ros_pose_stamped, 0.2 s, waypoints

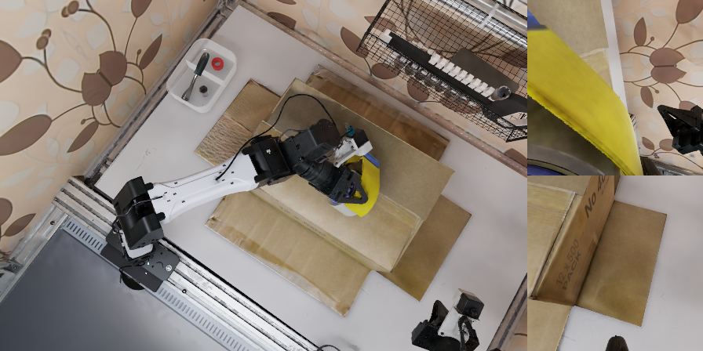R 264 -332 227, 68 17 -71, 24 -97 0, 0. L 367 -71 260, 10 -88 -46, -18 -47 86, 31. Camera 157 21 1065, 17 12 -98, 54 -84 -1
right_pose: {position: {x: 0.2636, y: -0.3317, z: 0.2269}, orientation: {x: -0.918, y: -0.111, z: -0.377, w: 0.047}}
right_gripper: {position: 0.0000}
left_pose: {position: {x: 0.3665, y: -0.0715, z: 0.2599}, orientation: {x: 0.853, y: -0.051, z: 0.091, w: 0.511}}
left_gripper: {position: 0.0305}

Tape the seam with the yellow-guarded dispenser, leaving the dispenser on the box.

right_pose: {position: {x: 0.2637, y: -0.3317, z: 0.2269}, orientation: {x: -0.918, y: -0.111, z: -0.377, w: 0.048}}
left_pose: {position: {x: 0.3528, y: -0.0255, z: 0.3059}, orientation: {x: 0.899, y: -0.117, z: 0.153, w: 0.393}}
left_gripper: {position: 0.0000}
